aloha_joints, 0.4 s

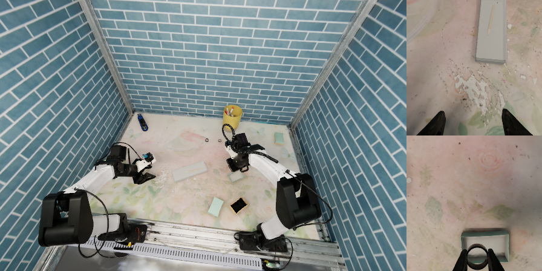R joints 18 91 62 -42 -2 -9, 325 -186 85, 29 14 -95, 47 -88 1, 22. L joints 7 73 38 -33 41 58, 260 227 89, 34 -61 -71, -86 -51 2, 60. Camera -122 -42 861, 64 2 -77, 5 -100 2
[0.129, 1.281, 0.657, -0.581, 0.709, 1.013, 0.64, 0.318, 1.589, 1.078, -0.725, -0.040, -0.161, 0.23]

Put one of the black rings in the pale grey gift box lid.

[0.129, 1.281, 0.657, -0.581, 0.709, 1.013, 0.64, 0.295, 1.550, 0.978, -0.712, -0.055, -0.194, 0.00]
